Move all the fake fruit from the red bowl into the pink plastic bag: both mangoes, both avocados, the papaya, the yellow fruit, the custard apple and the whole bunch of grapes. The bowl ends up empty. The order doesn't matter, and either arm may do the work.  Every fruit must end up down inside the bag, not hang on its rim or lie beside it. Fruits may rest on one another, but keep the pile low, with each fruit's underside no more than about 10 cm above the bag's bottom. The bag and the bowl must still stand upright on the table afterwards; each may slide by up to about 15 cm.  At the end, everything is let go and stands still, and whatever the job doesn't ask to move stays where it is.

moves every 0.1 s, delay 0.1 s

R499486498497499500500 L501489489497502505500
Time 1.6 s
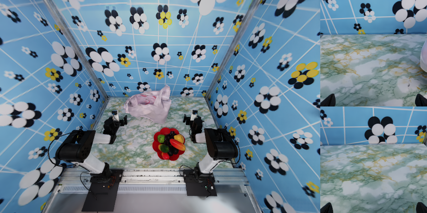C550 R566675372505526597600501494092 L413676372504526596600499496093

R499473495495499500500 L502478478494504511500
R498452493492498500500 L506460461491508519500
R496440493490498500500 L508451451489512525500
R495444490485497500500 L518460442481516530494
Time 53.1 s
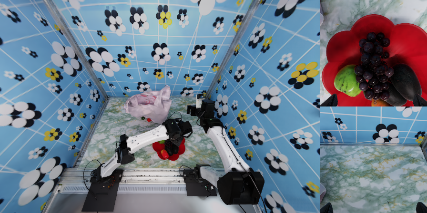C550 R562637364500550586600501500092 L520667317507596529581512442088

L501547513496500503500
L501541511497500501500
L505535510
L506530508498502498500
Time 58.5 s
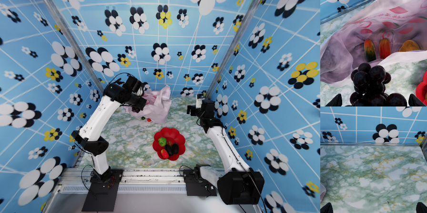C550 R562637364500550586600501500092 L465622361514583553592509461077

L500494500
L499496499
L498497498
L498498497
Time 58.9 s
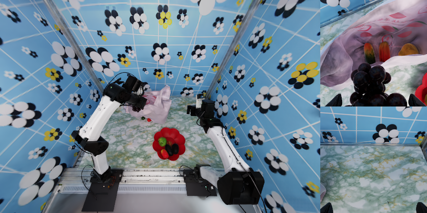C550 R562637364500550586600501500092 L466621362515582555592509461078

L498498497
L498499497
L499501498
L499503499
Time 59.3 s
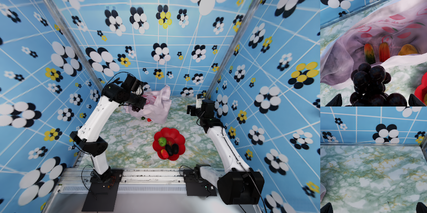C550 R562637364500550586600501500092 L465619361516581556592508461078

L500504500
L500503500
hold
hold
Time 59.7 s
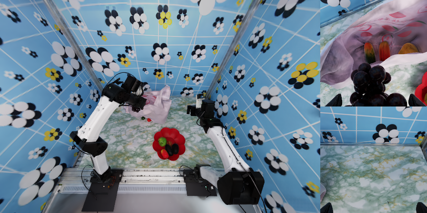C550 R562637364500550586600501500092 L465620361516582555592509461078

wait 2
L507507510
L514515519501501499490
L524527532502501498490
L533540544502502498490
L541552553
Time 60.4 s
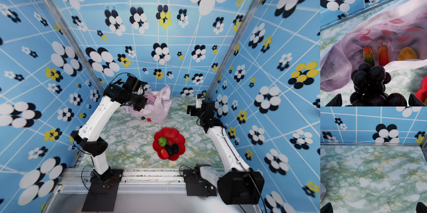C550 R562637364500550586600501500092 L468622365517580557592508461078

L545556557502502498490
L546559548501503499490
L545556539501503499490
L542558525498502500490
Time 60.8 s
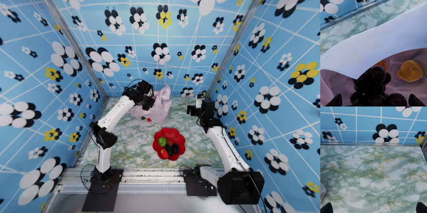C550 R562637364500550586600501500092 L479641379517582555591508460078

L543565514495502502490
L536566507494501502490
L528564505495500502490
L517558504496498501490
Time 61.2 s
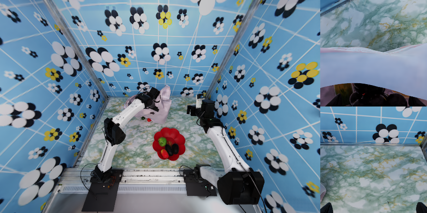C550 R562637364500550586600501500092 L489660382516585550589509456078

L510558504497497501490
L507553504497497501490
L507546504498498501490
L507531504
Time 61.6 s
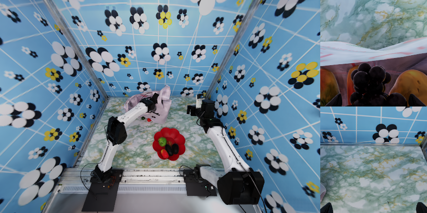C550 R562637364500550586600501500092 L491674382515587547590508456078

L506522503
L505517501
L503518500
L502519498497498502490
